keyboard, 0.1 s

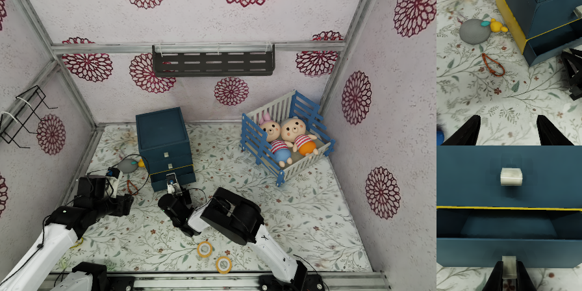R -187 847 497, -26 32 91, 96 -2 28, 15. L -348 751 391, 9 77 63, 99 1 -15, 64. Camera 884, -1 76 64, 100 1 0

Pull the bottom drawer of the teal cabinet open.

R> d6 s21 x9 L> x1
